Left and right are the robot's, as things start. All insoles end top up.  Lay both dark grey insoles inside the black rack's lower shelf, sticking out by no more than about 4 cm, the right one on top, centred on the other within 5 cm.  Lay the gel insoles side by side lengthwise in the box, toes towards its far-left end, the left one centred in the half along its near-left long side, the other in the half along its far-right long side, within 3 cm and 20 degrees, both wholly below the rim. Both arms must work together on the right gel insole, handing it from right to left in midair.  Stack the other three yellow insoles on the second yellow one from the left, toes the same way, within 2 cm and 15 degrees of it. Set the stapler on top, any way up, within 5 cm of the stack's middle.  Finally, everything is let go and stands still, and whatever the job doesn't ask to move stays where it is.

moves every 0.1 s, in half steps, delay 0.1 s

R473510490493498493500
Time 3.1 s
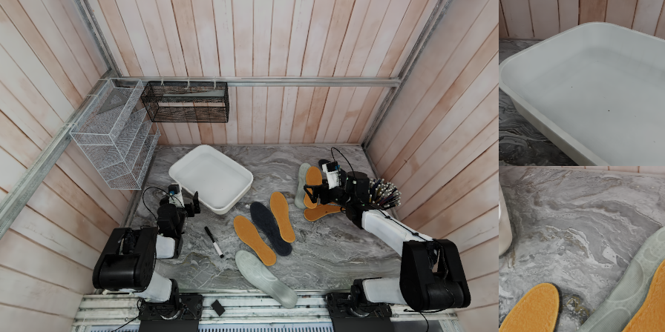C551 R561684378451547574587522544096 L434694375500524597600496501096

R448520478486496484500
R449516479488496485500
R446514480488498482500
R450514482486502481500
R438518479484502477500
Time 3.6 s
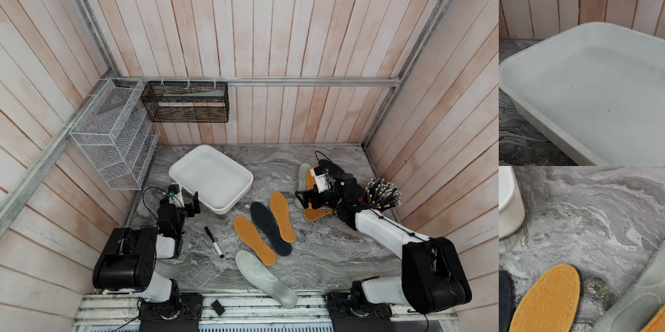C551 R551689373453557567587518546096 L434694375500524597600496501096

R429524473480500475500
R436534473477504473500
R439538473475506472500
R464528482481508478500
R463526481483506479500
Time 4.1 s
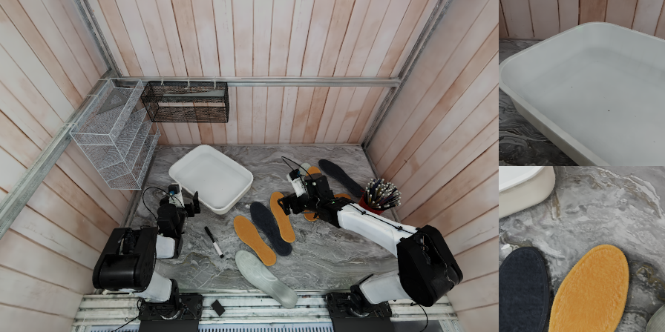C551 R535693367457570558586511550096 L434694375500524597600496501096

R456526476482506476500
R443528475480504475500
R453524477484502480500
R470522480485504483500
R478520483485506483500
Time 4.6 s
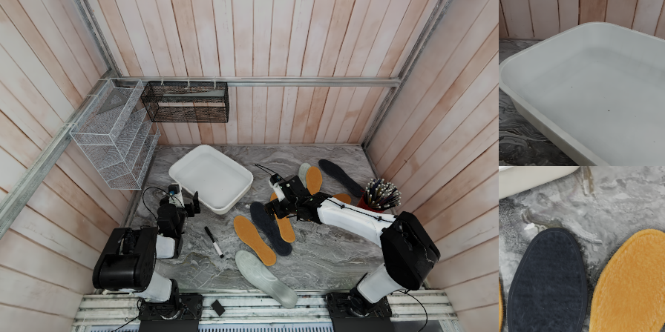C551 R523698362466581548586505551096 L434694375500524597600496501096

R473516487486506484500
R472516484490502486500
R481516485492502487500
R489514488493504488500
R488510492494504491500
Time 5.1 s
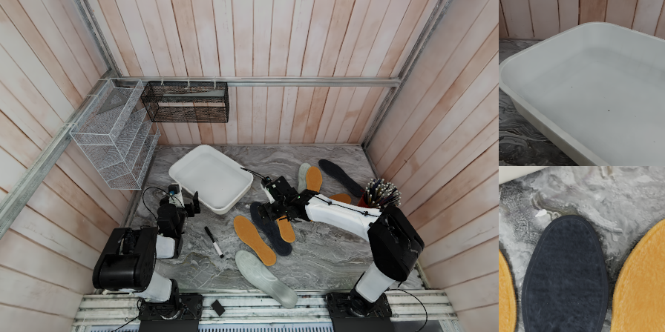C551 R518700360472585544586502550096 L434694375500524597600496501096

R485506493494502491500
R485506493494502491500
R485508493494502491500
R493508493495502492500
R499508494497502493500
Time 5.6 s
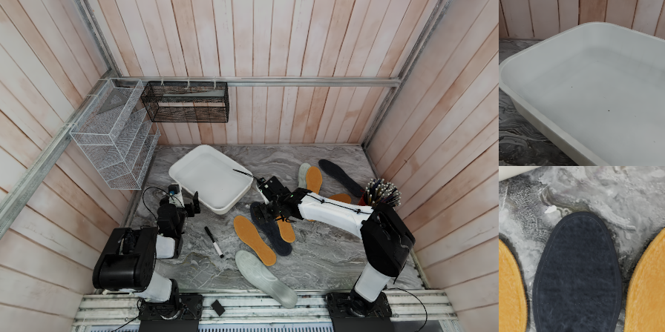C551 R515701359475588541586501550096 L434694375500524597600496501096

R502504497
hold
hold
hold
hold
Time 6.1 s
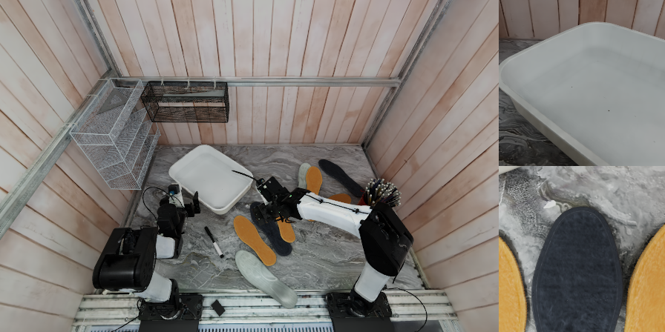C551 R515701358476588541587500550096 L434694375500524597600496501096

hold
hold
hold
hold
hold
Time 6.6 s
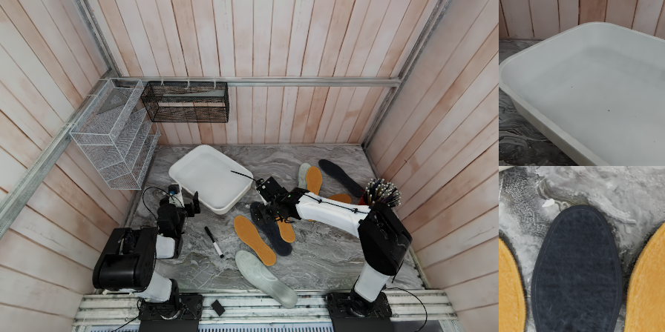C551 R515702358478589541587499549096 L434694375500524597600496501096

R486516517
R474532536
R466550549
R465558558
R472538546
R479534539506498506500
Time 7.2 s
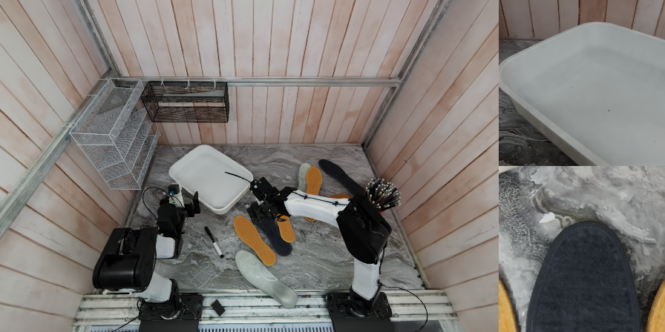C551 R511711363481590538587498549096 L434694375500524597600496501096

R483530530506496506500
R486524522506496506500
R492528516504496505500
R494526513504496505500
R498522511502496504500
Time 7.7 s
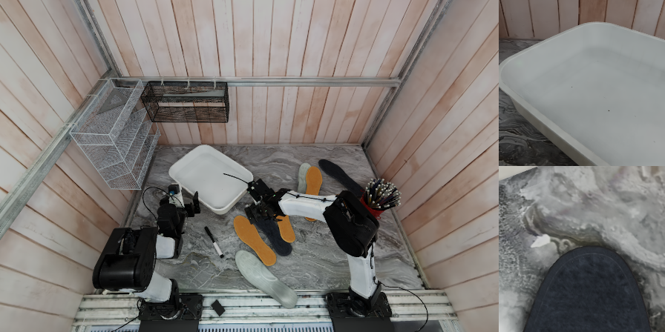C551 R508717367479589540587498549096 L434694375500524597600496501096

R502530504
R507534500
R509534497
R509534497
R509528497
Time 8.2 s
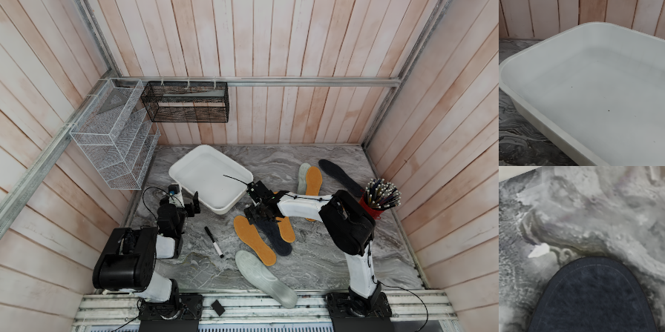C551 R508720368479589541587498549096 L434694375500524597600496501096

R508528498
R509528497
R509528497
R510528495
R513528492
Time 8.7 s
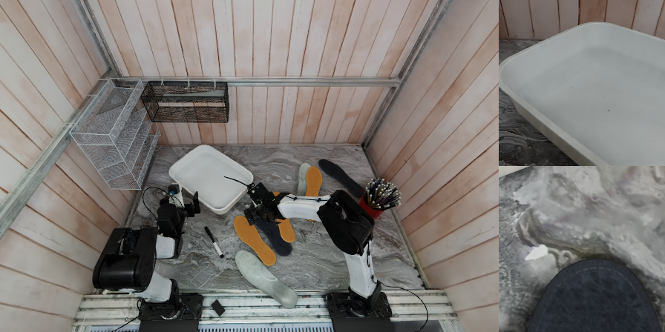C551 R507722368477588542587499549096 L434694375500524597600496501096

R515528491
R515528491
R515528491495498497500
R516528489495498497500
R516528489496498495500
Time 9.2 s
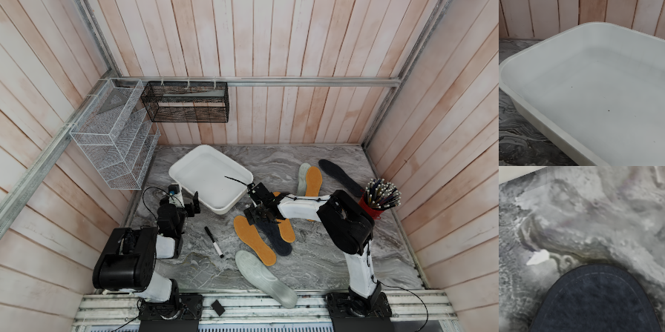C551 R507722369476587543587500549096 L434694375500524597600496501096

R518528488494498494500
R519526486493498493500
R517528485493498493500
R519526486493498493500
R519528486493498493460 L519498489497504491500
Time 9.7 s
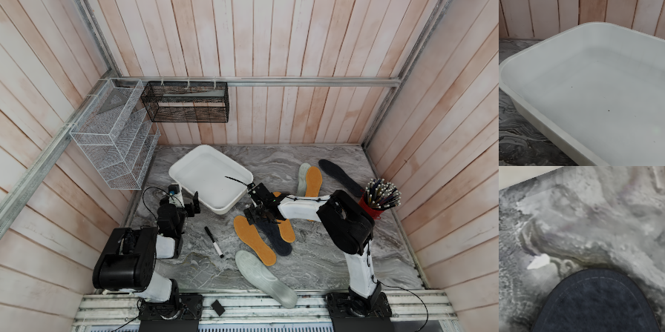C551 R507722369475586544587500549096 L434694375500524597600496501096

R520528484493498493460 L539496477494506480500
R518526483491498492460 L563494462490510467494
R518526483491500492460 L574498452486512460494
R519526481491500492460 L553510463484508466500
R519526481491500492490 L549518460480506465495
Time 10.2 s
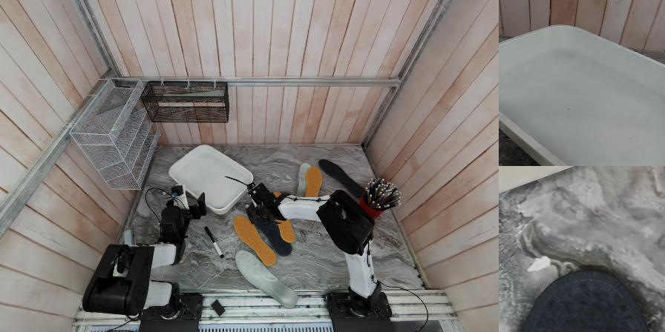C551 R507722369475586544587500550077 L445690370511523597598482493091

R519526481491500492490 L556524458476508460495
R519526481491500492490 L547520461480506468500
R519528481491500492490 L552514460481508466500
R519528481491500492490 L556516458479508463500
R521526483491500492490 L546516463482506469500
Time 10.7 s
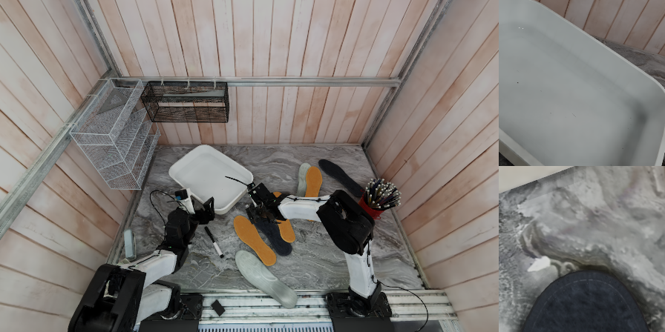C551 R507722369475586544587500550077 L457690363525527593590459488086

R510512488491502492490 L549512460481506466492
R500498493490502493490 L553512458478506464492
R498496492490502493490 L542512465481504471495
R486478496488506492490 L547508464483504468500
R475460498490508493490 L551512462481504464500
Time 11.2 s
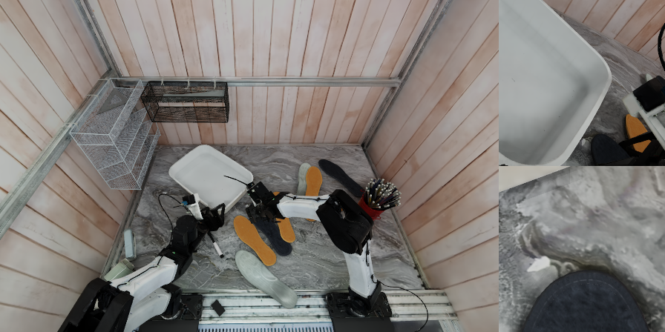C551 R506722369477588542587499550077 L468689356538528588580442485079

R476460501492508495490 L542510465484502470500
R482450498485506493490 L546504466485504469492
R495448497477506488490 L549498465485502464492
R499456497480506490490 L540500471486502470500
R502458489474504488490 L546496470487502465500
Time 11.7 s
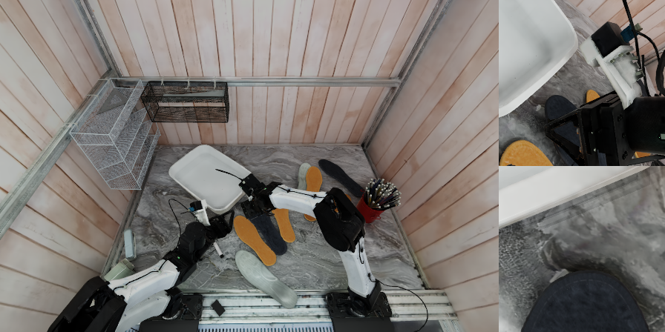C551 R502715371483593534588498548077 L482690347551528581564425486071

R509464482468504484490 L550490470487502461500
R506470487473504487490 L542492475490502467500
R511462486470504488490 L546486473491502463492
R519454479465504484490 L549480472491502459492
R510456485472504489490 L542482475494502465500
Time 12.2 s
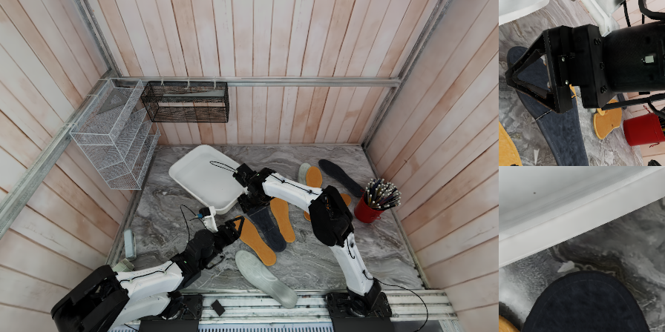C551 R502710371492598519588498548077 L492690341560524576548413490064

R517438480479500491490 L544480476493502462500
R527422470481496492490 L547472475493500460500
R522420474484496495490 L546476477493502462500
R531428477491486496490 L547470475493502460492
R547448471490480493490 L546466480494500458492
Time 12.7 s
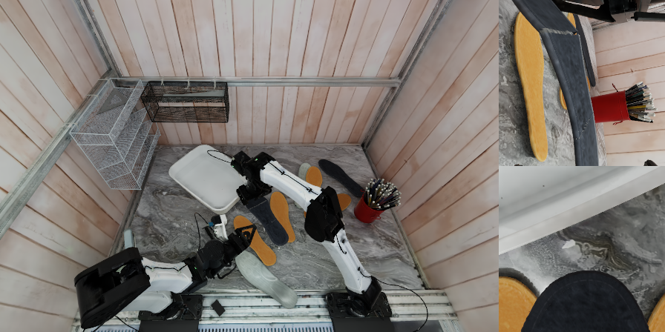C551 R502699371494599512587500549077 L503690334568518571531405495060

R554460468490474493490 L546466480494500458500
R539448477497480501490 L533464490497500467500
R526430486503482507490 L527456499500498467500
R518428488506482509490 L527456499501498469500
R518434488505484508490 L529468495500500474500
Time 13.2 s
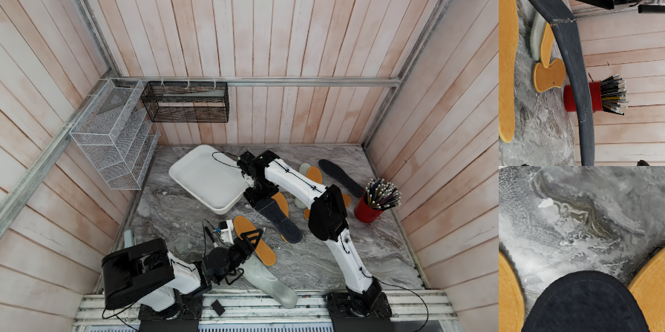C551 R510700367500600504582497557077 L509689330572511568517401498056

R520442487503486507490 L526472493498500477500
R516446489505488508490 L522472495499500480500
R516446489505488508490 L519474496500500481500
R514444490505488508490 L519480496499500483500
R509444494506490509490 L519484496498500484500
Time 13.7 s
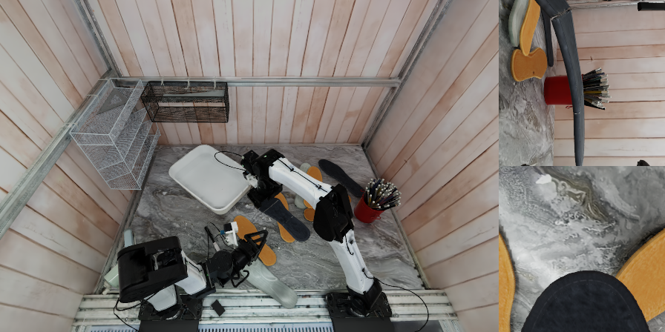C551 R514699366501600503577498564077 L513687327574506567508400500056

R509446494506492509490 L516482498500500486500
R507448493505494508490 L512480500500498488500
R503450495506496509490 L506484502501498491500
R500450496506498509490 L505486503502498494500
R500450496506498509490 L505488503
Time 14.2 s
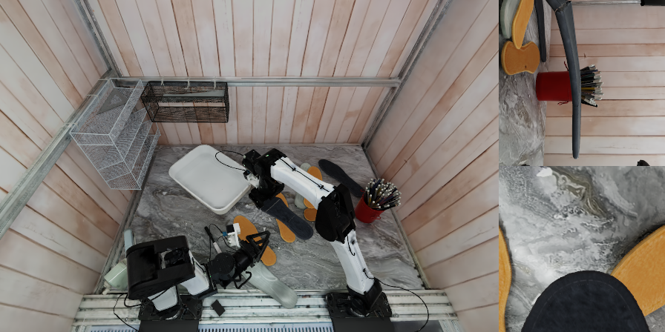C551 R515698365501600503575498566077 L515686326575503566503400501056

R500450496506498509490 L505490503
R500454496505500508490 L503492502
R502468497504500505490
R501486498
hold
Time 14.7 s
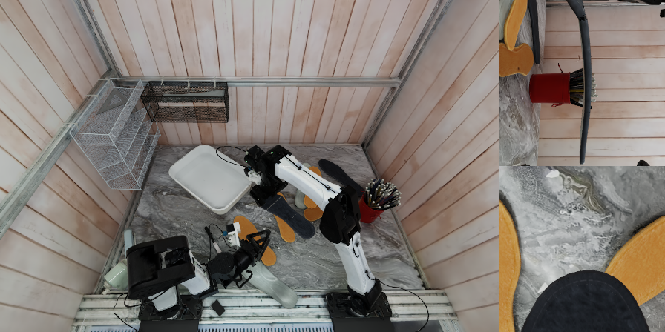C551 R515691365497600505574499567077 L515684327574501567501400500056

R499502502
R498502503
R498502503
R498502503
R499504502
R499506502
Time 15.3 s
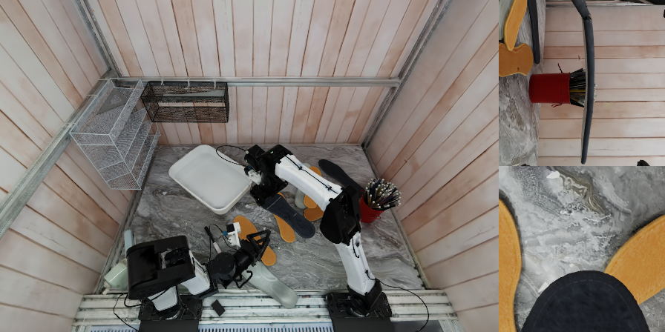C551 R515691365497600506574499567077 L515684327574501567501400500056

R499506502
R499506502
R499506502
R499506502
R499504502
R500504500
R500504500
R500504500
R500504500
R500504500
R500504500 L523504520
R500504500 L545506541
R500504500 L545504541
R500504500 L546502544
L550508544
L544512538497504505500
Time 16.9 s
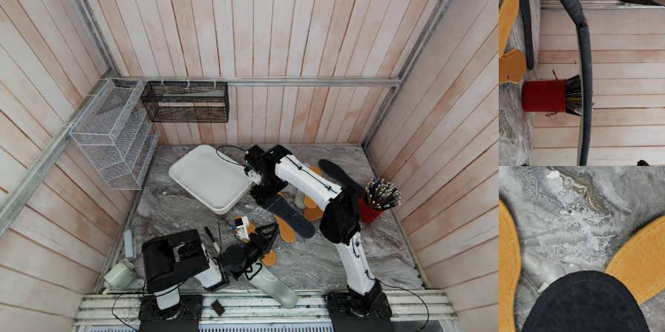C551 R515691365497600505574499567077 L525684335573498568499400499056

L539516535497504505500
L534516529496504507500
L524518522496504507500
L513516513496504507500
L502516504497504505460
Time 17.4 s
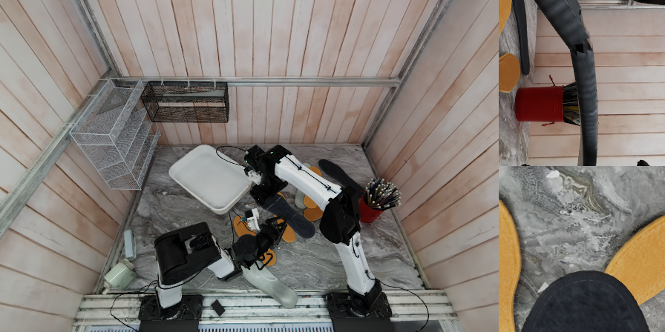C551 R515691365497600505574499567077 L531684340574499568499400500056

L501514503497502505460
L499512502498502503462
L499510502498502503482
L499508502498502503495
hold
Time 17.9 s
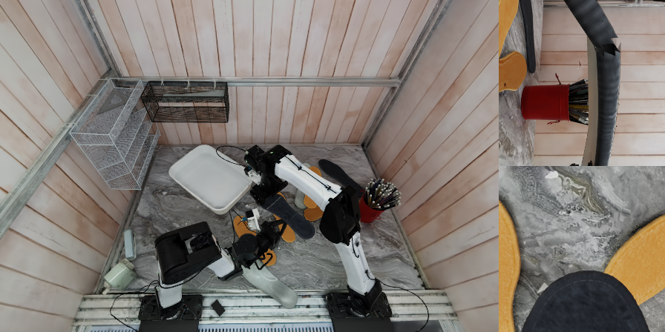C551 R515691365497600506575498567077 L531685341574501567501400501005

hold
R501500498499500502517
R501500498499500502517
R499500497498500499516
hold
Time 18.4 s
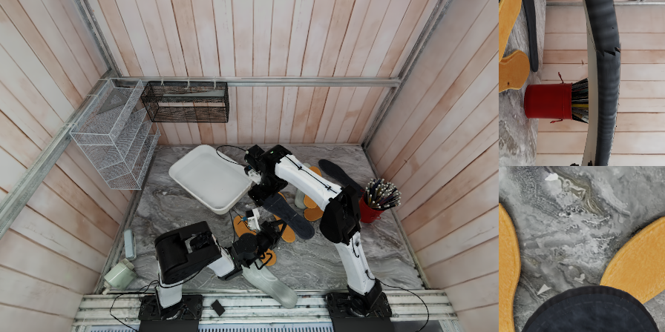C551 R515691365496600506575499566092 L531686341575503566502400502005

L497494501
L497492501
R499474502507500507500 L499492502
R498448503513500513500 L499492502
R508430503520508517500 L499492502
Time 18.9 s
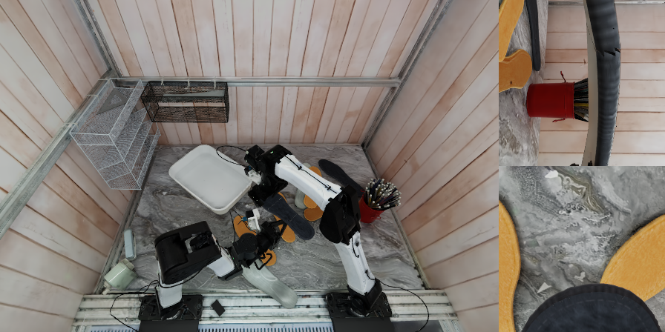C551 R515691365497600505575499566093 L532687341575503566502400502005

R517412504525516521500 L499492502
R532422506524528518500 L499492502
R541444514521540516500 L497494501
R548478514515546510500 L497494501
R550496515510550507500 L499494502
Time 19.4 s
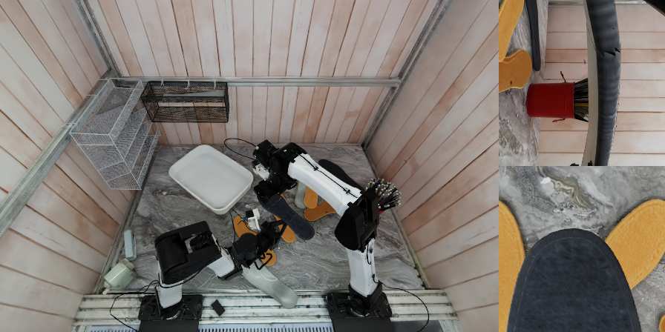C551 R521683364491599513583500555093 L532687341575503566502400502005

R548500517511552505500 L499494502
R549494520513552506500 L500496500
R550490518516552505500
R552488519514552504500
R555492519514552504500 L476492482
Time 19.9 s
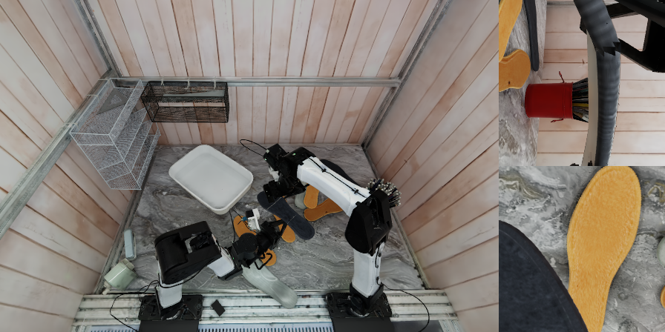C551 R529687364495599515595500531093 L531686341575503566502400502005

R556496517513552501500 L451488466501498498496
R545492512512540500500 L454488468
R541490510510536499500 L449474498501490498496
R544494509509534497500 L444464531501484498496
R548498507508534498500 L430464543497480501496
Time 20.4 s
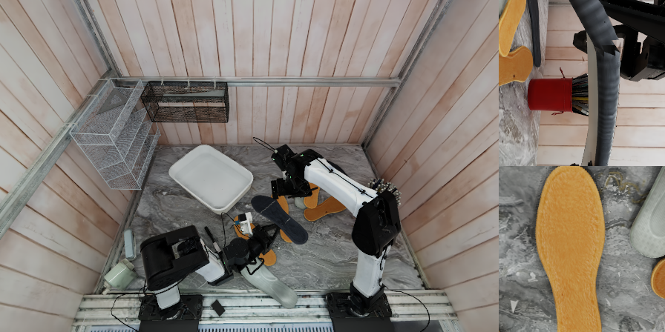C551 R536689366499599517600500507093 L524684337575502566501400502005

R544496505508534498500 L428478553494478506496
R540490509512534500500 L435504553489482514496
R538486511513534501500 L441520555484484518496
R531484511513528501500 L462532537483490520496
R531484511513528501500 L468526534482492517496
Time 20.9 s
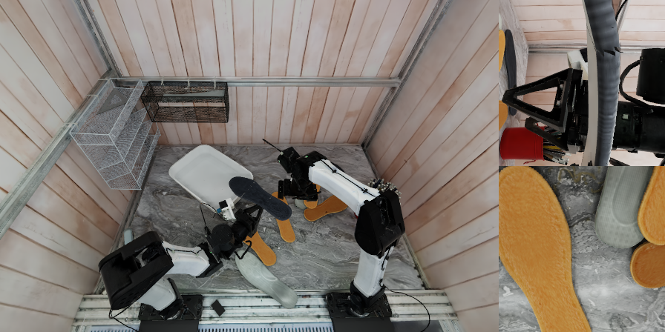C551 R544693366504599515599498487093 L507672350561498579497400500005

R533486512512528500500 L468518541481492514496
R538490511512532500500 L457502556484488511496
R532488509512526500500 L470502543487492508496
R533488507513528499500 L472502539486494507496
R533486507513528499500 L468506541485494509496
